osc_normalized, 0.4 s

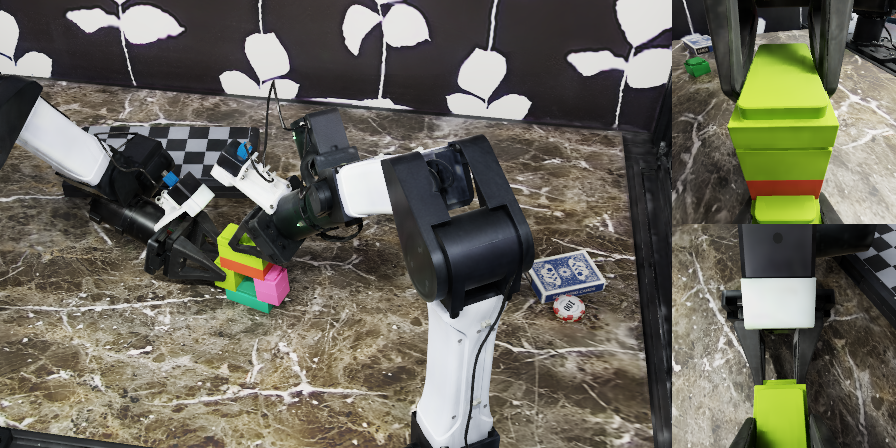R 296 -13 110, 20 75 -63, 96 -28 -2, 31. L 305 22 44, -27 -93 -25, -96 28 1, 31. Camera -565 -276 937, 73 12 -67, 16 -99 0

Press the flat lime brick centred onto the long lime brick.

[0.023, 0.021, 0.049, 0.017, -0.026, 0.011, 1.00, 0.000, 0.000, 0.000, 0.000, 0.000, 0.000, 1.00]
